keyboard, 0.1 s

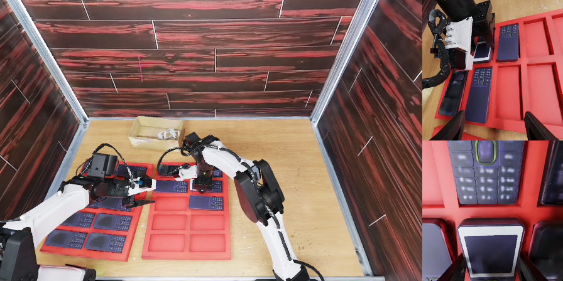R -42 836 462, -10 99 -1, 2 2 100, 53. L -214 754 391, 74 63 23, 6 28 -96, 65. Camera 879, -1 77 63, 100 1 0

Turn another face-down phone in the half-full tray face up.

R> x40 L> x1
